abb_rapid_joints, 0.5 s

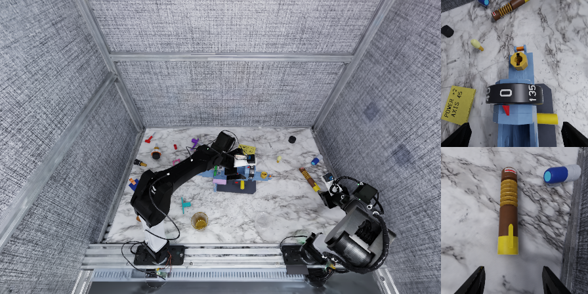R joints -48 73 29 -12 -36 -63, 258 -445 70, 73 6 -68, 32 -91 27, 55. L joints -38 104 84 -31 28 52, 320 -49 173, 14 -70 -70, -96 7 -27, 88. Camera -132 55 878, 63 0 -78, 0 -100 0
T_ROB_R: MoveAbsJ [-47.9,73.5,29.4,-12.5,-35.7,-62.7], vmax, fine, tool0;
T_ROB_R: g_MoveTo 54.8;
T_ROB_L: MoveAbsJ [-38.0,104.3,83.7,-31.3,27.9,51.5], vmax, fine, tool0;
T_ROB_L: g_MoveTo 88.5;

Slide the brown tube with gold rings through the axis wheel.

T_ROB_R: MoveAbsJ [-48.1,73.6,29.3,-13.6,-35.9,-62.9], vmax, fine, tool0;
T_ROB_R: g_MoveTo 54.0;
T_ROB_L: g_MoveTo 89.2;
